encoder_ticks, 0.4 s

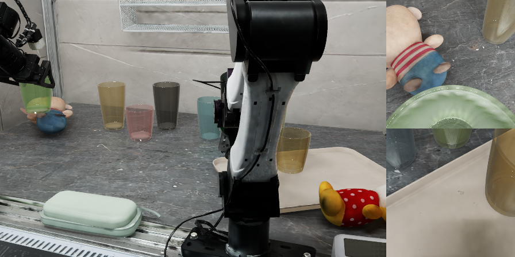R joints 20 61 13 11 18 14, 290 -255 75, 81 -4 -59, -5 -100 -1, 32. L joints 7 61 42 -22 5 5, 329 332 178, 74 0 -67, 0 -100 0, 83. Camera -551 -403 403, 90 31 -31, 32 -95 0
2281,2745,2194,2171,2252,2209,32,2126,2747,2525,1799,2102,2108,83

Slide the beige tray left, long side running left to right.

2232,2729,2281,1932,2048,2043,32,2126,2747,2525,1799,2102,2108,43
